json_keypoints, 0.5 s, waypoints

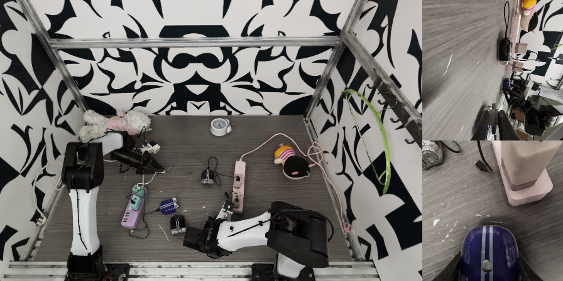R 166 -102 18, 62 -11 -77, -34 -93 -14, 57. L 378 141 59, -20 -90 -38, -4 -38 92, 9. Camera -132 -67 891, 63 0 -78, 0 -100 0
{"right": {"points": [91.5, -88.4, 111.1, 179.3, -66.1, 23.4, 153.2, -137.6, 12.9]}, "left": {"points": [401.5, 249.5, 104.8, 377.1, 135.8, 72.0, 378.3, 146.8, 45.6]}}

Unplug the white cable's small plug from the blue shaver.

{"right": {"points": [92.5, -87.5, 100.6, 177.3, -91.1, 13.9, 165.9, -124.1, 11.2]}, "left": {"points": [401.5, 249.8, 104.8, 377.4, 137.7, 68.0, 378.2, 145.3, 49.6]}}
